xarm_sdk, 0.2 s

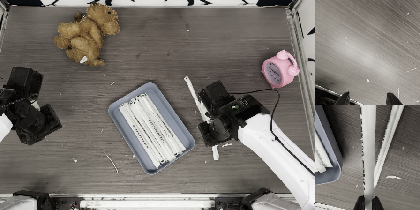R 208 -194 98, 2 2 -100, 35 -94 -1, 7. L 216 282 121, -2 0 -100, 55 -84 -1, 40. Camera 52 -29 843, 32 0 -95, 0 -100 0
right.set_servo_cartesian([208.0, -193.9, 98.2, -179.4, -1.2, 20.3])
right.set_gripper_position(72)
left.set_servo_cartesian([215.8, 282.2, 121.5, -179.4, 0.9, 33.1])
left.set_gripper_position(405)

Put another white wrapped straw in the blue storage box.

right.set_servo_cartesian([199.1, -164.2, 94.5, -179.7, 1.1, 21.9])
right.set_gripper_position(55)
left.set_servo_cartesian([215.8, 282.0, 121.4, -179.3, 0.9, 33.1])
left.set_gripper_position(407)
